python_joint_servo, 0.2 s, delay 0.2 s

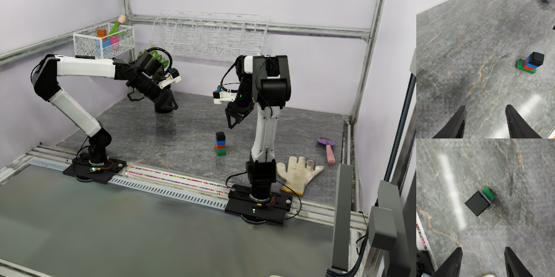R joints 26 84 69 -67 -13 -51, 236 -148 136, 2 28 -96, 97 -22 -4, 52. L joints -43 57 45 -33 -4 -2, 229 103 178, 55 -45 -70, -63 -77 0, 50. Camera -901 -447 735, 82 29 -49, 33 -94 0
right.servo_j([0.448, 1.474, 1.208, -1.170, -0.235, -0.882])
right.gripper.move(0.052)
left.servo_j([-0.748, 0.995, 0.792, -0.568, -0.069, -0.036])
left.gripper.move(0.050)

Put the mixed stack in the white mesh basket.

right.servo_j([0.400, 1.398, 1.161, -1.115, -0.195, -0.697])
right.gripper.move(0.053)
left.servo_j([-0.878, 1.146, 0.786, -0.356, -0.101, -0.056])
